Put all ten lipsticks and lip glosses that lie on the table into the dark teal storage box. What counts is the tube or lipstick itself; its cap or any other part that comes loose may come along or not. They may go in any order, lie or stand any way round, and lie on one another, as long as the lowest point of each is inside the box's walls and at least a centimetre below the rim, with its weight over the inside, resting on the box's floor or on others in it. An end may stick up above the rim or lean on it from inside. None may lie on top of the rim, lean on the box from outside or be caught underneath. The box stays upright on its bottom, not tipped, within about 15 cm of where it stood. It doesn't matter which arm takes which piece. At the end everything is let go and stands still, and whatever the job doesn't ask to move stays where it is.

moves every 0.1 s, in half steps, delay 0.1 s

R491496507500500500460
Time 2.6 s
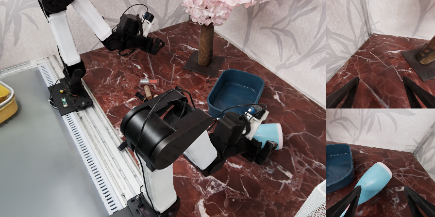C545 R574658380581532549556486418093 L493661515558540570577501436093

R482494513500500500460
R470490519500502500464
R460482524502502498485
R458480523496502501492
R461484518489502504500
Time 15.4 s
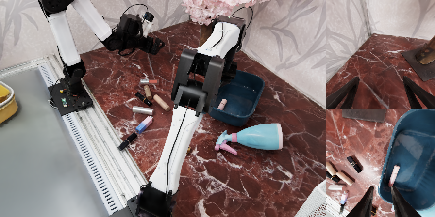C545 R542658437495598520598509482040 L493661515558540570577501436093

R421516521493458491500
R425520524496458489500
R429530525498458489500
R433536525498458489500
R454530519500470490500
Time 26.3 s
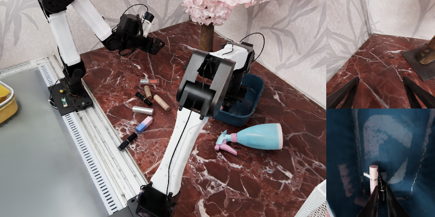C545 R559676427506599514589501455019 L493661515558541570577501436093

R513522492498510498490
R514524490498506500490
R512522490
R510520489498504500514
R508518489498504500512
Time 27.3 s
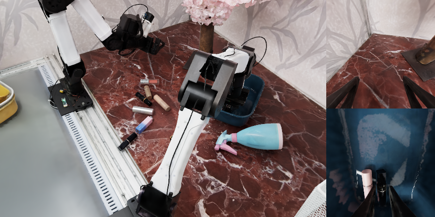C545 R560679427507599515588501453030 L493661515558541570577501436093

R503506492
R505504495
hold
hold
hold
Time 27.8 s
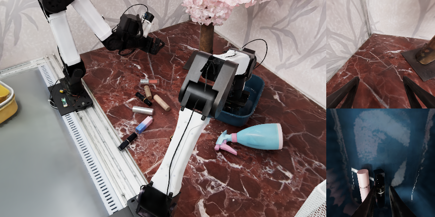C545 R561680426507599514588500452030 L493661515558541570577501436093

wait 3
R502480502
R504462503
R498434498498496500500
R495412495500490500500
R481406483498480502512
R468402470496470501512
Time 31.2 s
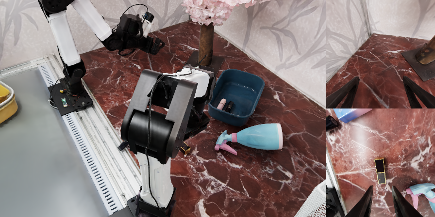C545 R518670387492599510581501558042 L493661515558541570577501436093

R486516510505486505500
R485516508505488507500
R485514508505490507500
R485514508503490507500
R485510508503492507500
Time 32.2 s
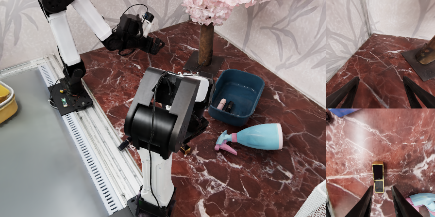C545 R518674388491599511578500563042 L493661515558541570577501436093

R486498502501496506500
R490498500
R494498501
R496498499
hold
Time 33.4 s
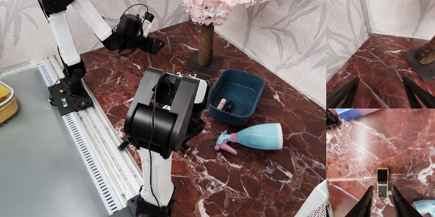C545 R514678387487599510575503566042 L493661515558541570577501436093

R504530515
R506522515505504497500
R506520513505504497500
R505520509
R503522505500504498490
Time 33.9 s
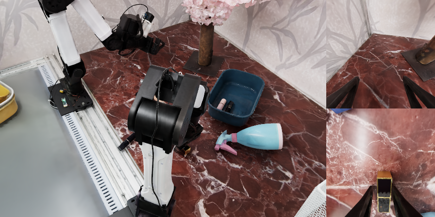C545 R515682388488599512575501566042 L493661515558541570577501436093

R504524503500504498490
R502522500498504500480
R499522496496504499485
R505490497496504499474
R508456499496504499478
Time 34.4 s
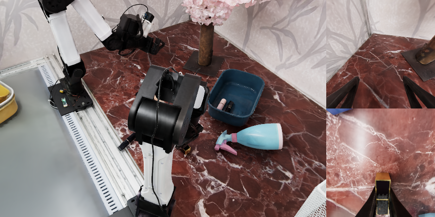C545 R515682389488598513576500565022 L493661515558541570577501436093

R524434512496508499479
R540418527499514496479
R555420533499526494490
R564434527493536495490
R547464510488532496490
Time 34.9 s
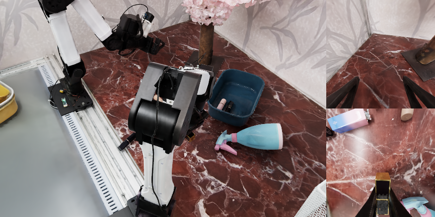C545 R521669396490598516580498560022 L493661515558541570577501436093

R529488497488522498490
R513500484490514498490
R512500488492510499490
R513500494494508497490
R515498496497508495490
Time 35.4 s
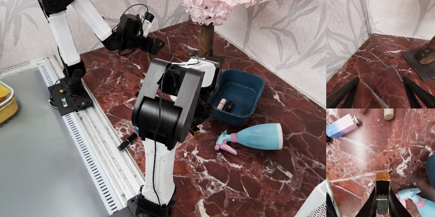C545 R523667396491599512584501554022 L493661515558541570577501436093

R514498498499506496490
R512496502
R508496503
R503496505
hold
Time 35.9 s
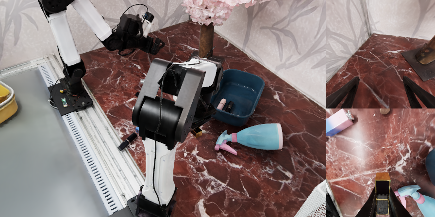C545 R524667395493599511586500552022 L493661515558541570577501436093

hold
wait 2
R516494511
R533488522
R553482535500506500490
R561480538498510500490
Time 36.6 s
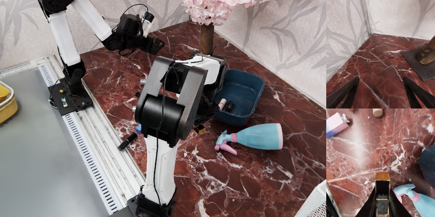C545 R531665400494599513587499548022 L493661515558541570577501436093

R561480538496522497490
R561482536492534497490
R562486533492542497490
R565490533492548497490
R568494532492552497490
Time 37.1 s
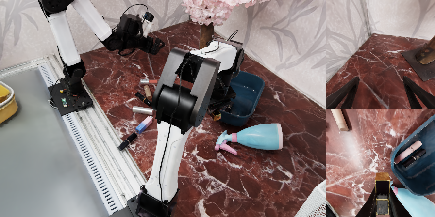C545 R545660410501599513596496529022 L493661515558541570577501436093

R567496533493554495490
R567502535495554495490
R567508533495554495490
R567520533497554495490
R568530532497554495490
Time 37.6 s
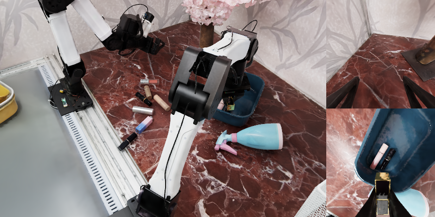C545 R558660419508599512600492500022 L493661515558541570577501436093

R560546528499554494490
R553554525499552494490
R534544514499540494490
R530542517503536492490
R526538516506532491490
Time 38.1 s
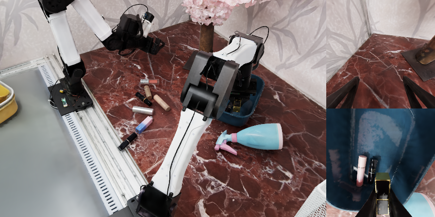C545 R566669422512599506596490473022 L493661515558541570577501436093

R525540518508530491490
R520546513505526493490
R513542506503518494490
R510540504501516496490
R509536506501514494490
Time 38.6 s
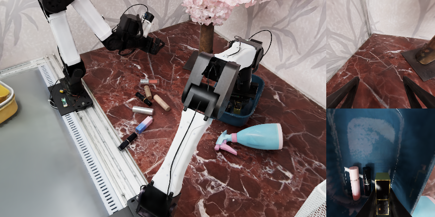C545 R568673424516598507591488459022 L493661515558541570577501436093

R507536505501514494490
R506536503501512496490
R504536503501508496490
R503536505
R501532504
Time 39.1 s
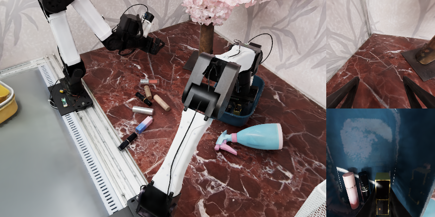C545 R569677424518598507587488453022 L493661515558541570577501436093

R503526505498502498514
R502522502498500498511
R502520502498500498510
R501516504
R501516504
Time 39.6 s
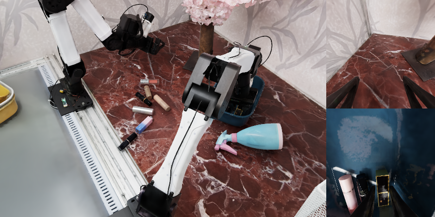C545 R570678424518598507587487453033 L493661515558541570577501436093

R502516502
R500514498
R498510498
R498504498
hold
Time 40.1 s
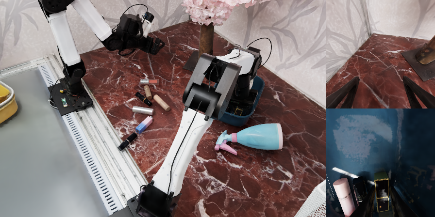C545 R570680424519598507587486452033 L493661515558541570577501436093

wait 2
R502480498502500498500
R504460499
R502432500505494497500
R500404502507490495500
R489382506509480495507
R478364509511470496507
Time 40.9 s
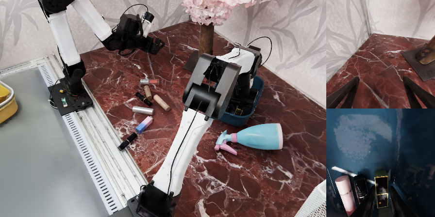C545 R570677424519598506588486454035 L493661515558541570577501436093

R458362511513464496505
R439368514513460496500
R416392517510458500500
R402414516508456501500
R397440511505456505500
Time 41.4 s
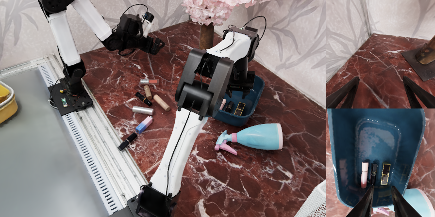C545 R561660427519597514595485472040 L493661515558541570577501436093

R397452507505458505500
R401458510505458505500
R403458512507460505500
R404460518510460504500
R404464517511460506500
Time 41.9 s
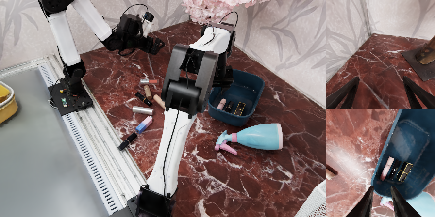C545 R543660428512598514599489496040 L493661515558541570577501436093

R404470518511460506500
R405472521511460506500
R407476521511460506500
R405478521511458508500
R408480519509460508500
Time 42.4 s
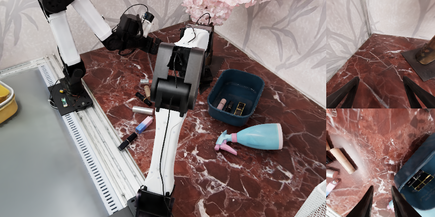C545 R524664431504599514597493521040 L493661515558541570577501436093

R408482519509460510500
R408490519509460510500
R410498516504460511500
R435496512505470509500
R445504511503472509500
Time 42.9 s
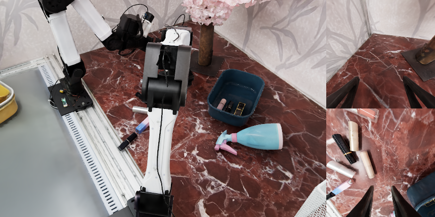C545 R509665434498599515591496541040 L493661515558541570577501436093

R454512509503476509500
R452520508501476508500
R452520506499478508500
R463520506499480508500
R475518506499484508500
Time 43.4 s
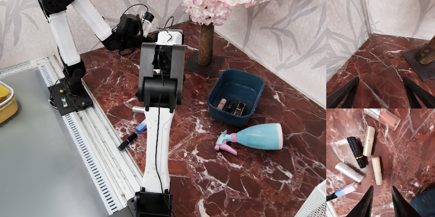C545 R503670435495599513587498550040 L493661515558541570577501436093

R483514505501486506500
R485512504501488506500
R485512504501488506500
R483514503501488508500
R484512501499490508500
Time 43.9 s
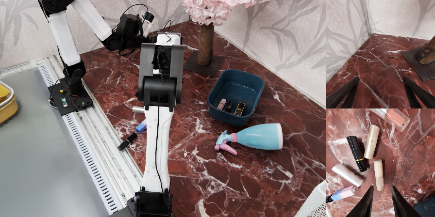C545 R503673436494599513585498553040 L493661515558541570577501436093

R484508499499492506500
R486502500501492506500
R486496502501494506500
R486496500501494506500
R486494500501494506500
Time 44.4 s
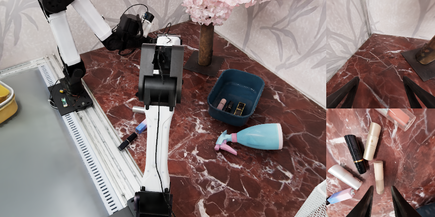C545 R503674436493599512584499554040 L493661515558541570577501436093

R488494500501494506500
R490496500
R494496499
R496496499
R498496500
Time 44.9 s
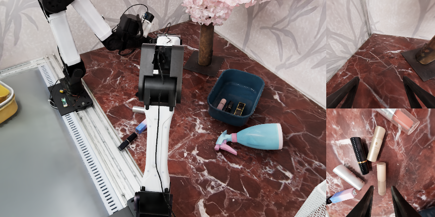C545 R501674436490599512583501556040 L493661515558541570577501436093

hold
hold
R502496500
R502496500
R502496502
R502496502
R502496502
R502496502
R502496502
R502496502
R502496502
R502496502
R502496502
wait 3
R498518502
R496538501500502498500
R494548499
R494556499
R496554499
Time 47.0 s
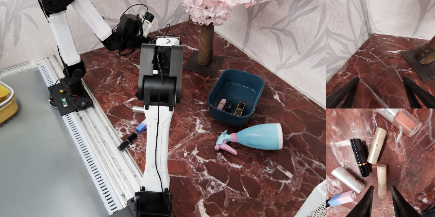C545 R500676437490599514582500557040 L493661515558541570577501436093

R498556500
R499560494
R499562492494502499500
R499560492494502499489
R499560492494502499489
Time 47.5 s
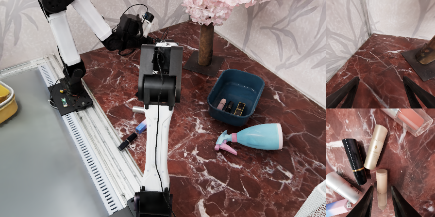C545 R500681438490598515583500556033 L493661515558541570577501436093

R499550492494502499480
R500542490494502499486
R508500489494502497477
R516456487494502497480
R535436484494506497481
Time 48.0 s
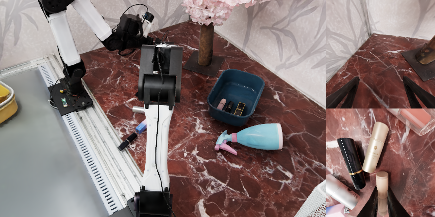C545 R500680437490599514583501556019 L493661515558541570577501436093

R551420486496512497481
R568420481496524497490
R581422475494534497490
R559444477494528499490
R532464481496518499490
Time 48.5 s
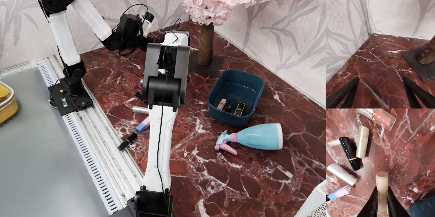C545 R511669437492599514589501546019 L493661515558541570577501436093

R511482484496508499490
R502488486
R504486490
R503486494
R503486494
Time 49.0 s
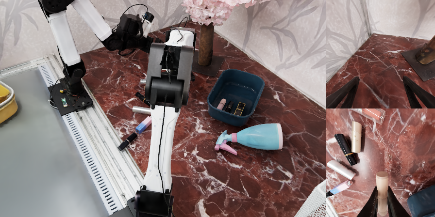C545 R512668435492599512590502543019 L493661515558541570577501436093

R503490496
R503496496
R503504496
R501508496
R501508496
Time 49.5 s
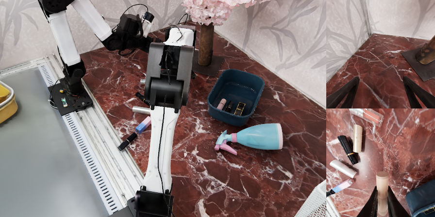C545 R512666435493599513590501543019 L493661515558541570577501436093

R500508498
R500506498
R500504500
R500504500
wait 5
R519500497
R536498494
R559492489
R575486488
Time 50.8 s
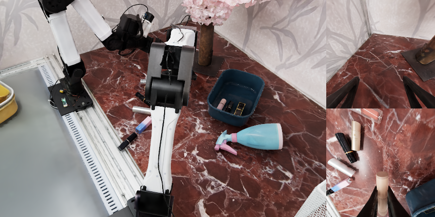C545 R516666434493599512591501542019 L493661515558541570577501436093

R581478489502504500490
R576472492502510500490
R570472491500522502490
R568474491498532502490
R571484489495542503490
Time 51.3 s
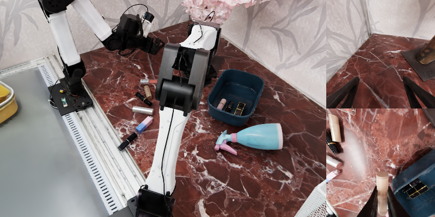C545 R534658432497599517596498529020 L493661515558541570577501436093

R573494486491548503490
R578510483491552503490
R580520483491554503490
R578536483493556503490
R577546486496556501490
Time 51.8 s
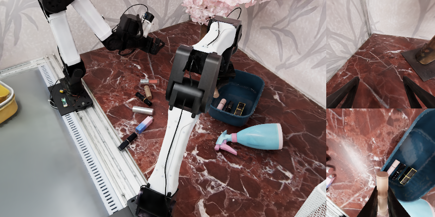C545 R548658428500599514600500497020 L493661515558541570577501436093

R570558491498556502490
R567564497500554500490
R548558502500540500490
R542558503500534500490
R536554504502532498490
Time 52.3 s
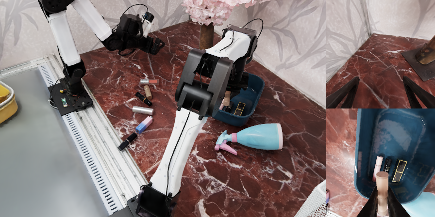C545 R557664425504599513596500472020 L493661515558541570577501436093

R536552502502530498490
R536552502502528498490
R530538505502520498490
R526536504502518498490
R522538504500516500490
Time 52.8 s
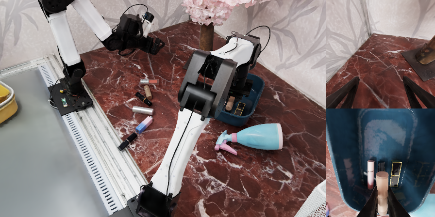C545 R561668425506599514591501459020 L493661515558541570577501436093

R522540502500516500490
R520538501498514500490
R520538499498510500490
R520538499498508500490
R518536499
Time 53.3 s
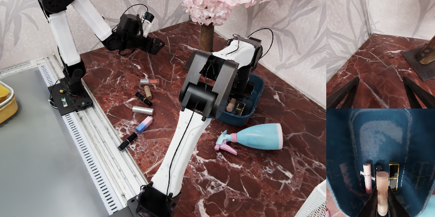C545 R563671425507599514588501453020 L493661515558541570577501436093

R516534499498504500514
R514532498498502500512
R512530500498502500510
R510530500
R509530497
